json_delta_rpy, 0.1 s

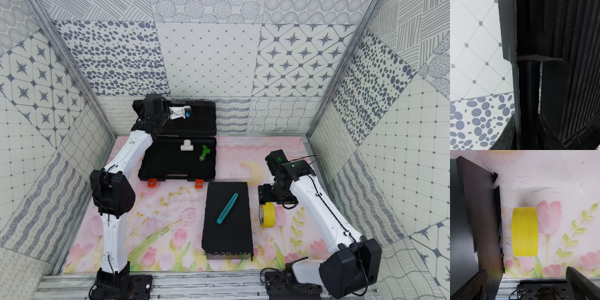R 242 -243 181, 12 0 -99, -1 -100 0, 79. L 659 174 302, 95 -13 -29, -29 1 -96, 18. Camera -89 -39 894, 63 -3 -78, -3 -100 2

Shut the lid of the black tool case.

{"right": {"grip": 0.92}, "left": {"position": {"x": -11.6, "y": 1.2, "z": -3.9}, "rotation": {"roll": 0.7, "pitch": 0.4, "yaw": 0.1}, "grip": 0.14}}
